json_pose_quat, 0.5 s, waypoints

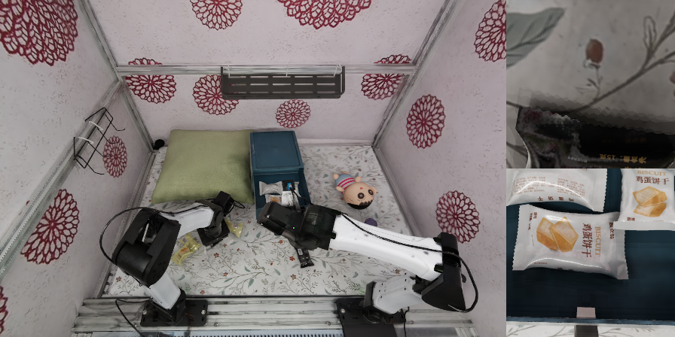R 230 -46 233, 70 1 -71, 7 -100 5, 41. L 251 207 15, 12 9 -99, 47 -88 -3, 40. Camera -128 58 885, 64 0 -77, -1 -100 -1
{"right": {"position": [0.230, -0.046, 0.233], "rotation": [0.010, 0.924, 0.041, 0.379], "gripper": 0.041}, "left": {"position": [0.251, 0.207, 0.015], "rotation": [0.030, -0.968, -0.238, -0.067], "gripper": 0.040}}

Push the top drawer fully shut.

{"right": {"position": [0.234, -0.050, 0.195], "rotation": [-0.002, 0.909, 0.022, 0.417]}, "left": {"position": [0.241, 0.202, 0.070], "rotation": [0.027, -0.981, -0.188, -0.051], "gripper": 0.037}}
